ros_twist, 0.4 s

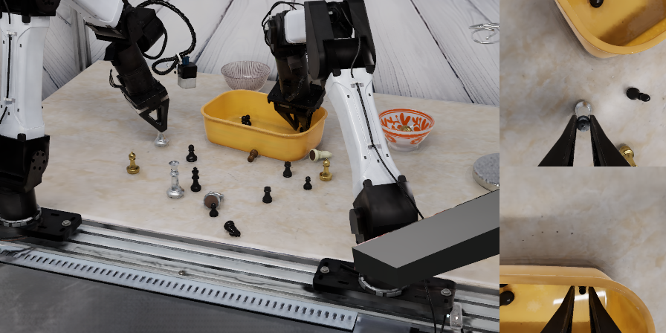R 485 -55 34, 34 -6 -94, -17 -99 0, 21. L 373 212 48, 24 -25 -94, -70 -71 0, 17. Camera -965 -406 731, 84 27 -47, 30 -95 0

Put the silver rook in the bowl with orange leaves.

right_twist: {linear: {x: 0.021, y: 0.038, z: 0.219}, angular: {x: 0.10, y: -0.61, z: 0.49}}
right_gripper: {position: 0.025}
left_twist: {linear: {x: 0.003, y: -0.067, z: 0.093}, angular: {x: -0.16, y: -0.16, z: -0.31}}
left_gripper: {position: 0.000}
